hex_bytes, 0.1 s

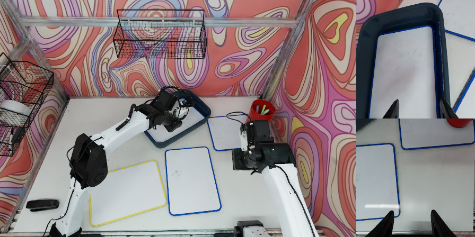R 225 663 349, 0 91 41, 100 -1 1, 51. L -13 735 588, 34 78 53, 58 27 -77, 52. Camera 868, 0 77 63, 100 0 0

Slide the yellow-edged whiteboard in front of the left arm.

8008008008008008007987A48527BC7EA7AC82677E
